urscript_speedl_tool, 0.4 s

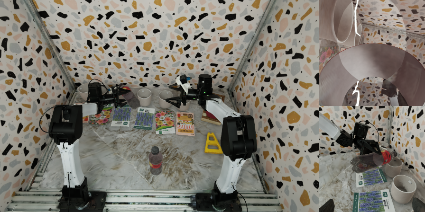R 64 611 587, -97 14 19, 20 2 98, 95. L -165 704 652, 93 12 34, 2 -96 26, 60. Camera 875, 1 77 63, 100 -2 0

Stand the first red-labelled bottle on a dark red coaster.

speedl(in_tool([0.004, 0.000, 0.000, 0.00, 0.00, 0.00]), a=5) # right
rq_move(0) # right
speedl(in_tool([0.000, -0.002, 0.000, 0.01, 0.00, 0.01]), a=5) # left
rq_move(153) # left
